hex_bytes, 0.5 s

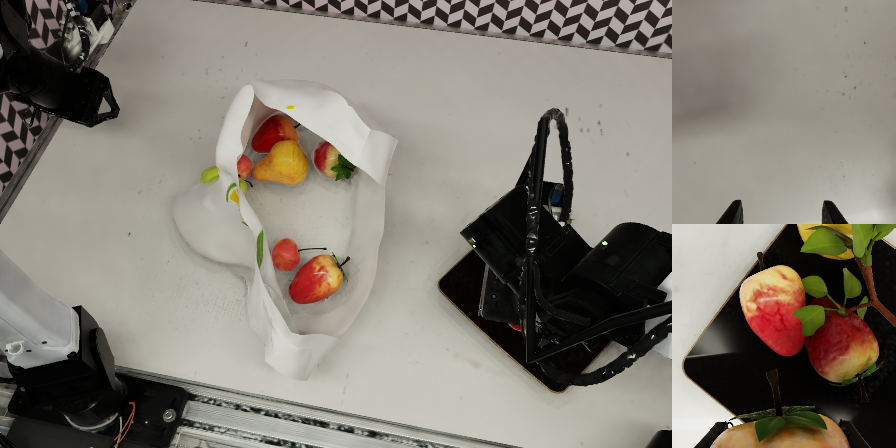R 203 595 287, 10 88 47, 98 -1 -20, 54. L -326 565 550, 18 87 45, 93 0 -37, 39. Camera 690, -1 84 54, 100 1 0

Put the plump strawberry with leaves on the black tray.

8068438308008008007B1800800800800800800909
